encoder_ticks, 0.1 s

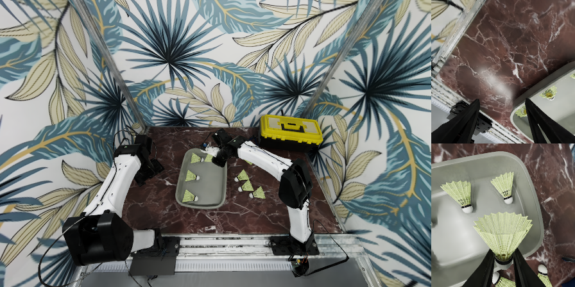R joints 41 121 105 -48 -4 -27, 379 43 120, 26 35 -90, 91 -39 12, 29. L joints 5 81 70 -72 -6 -39, 261 344 159, 12 11 -99, 70 -72 0, 73. Camera -43 58 798, 62 -2 -78, -1 -100 2
2513,3427,3239,1501,2001,1740,29,2102,2969,2850,1232,1985,1604,73

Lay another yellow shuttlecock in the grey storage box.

2535,3511,3338,1459,1966,1660,12,2102,2969,2850,1232,1985,1604,74
